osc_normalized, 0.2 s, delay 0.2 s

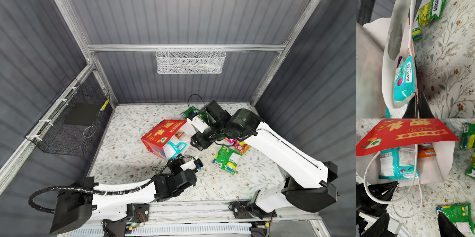R 243 -32 285, 30 36 -88, 67 -74 -8, 64. L 220 46 155, 91 -18 -38, -42 -40 -81, 2. Camera -51 62 797, 63 -1 -78, -3 -100 0

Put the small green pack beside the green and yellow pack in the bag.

[0.129, -0.058, -0.063, 0.027, -0.031, -0.004, -0.38, 0.047, 0.046, 0.097, -0.080, 0.084, 0.004, 1.00]
